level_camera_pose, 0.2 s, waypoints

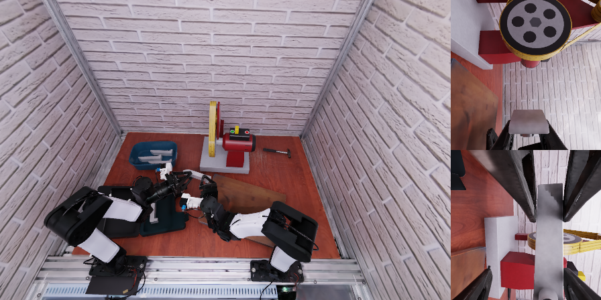R -61 726 423, -27 18 95, 0 -98 19, 71. L -130 707 448, 83 -2 56, -1 -100 -2, 27. Camera 887, 3 76 65, 100 -3 0
R485681356473518595500402519071 L468677362583498556499400498027

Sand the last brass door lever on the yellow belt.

R484677355474500597500400500054 L468677362583498556499400498000
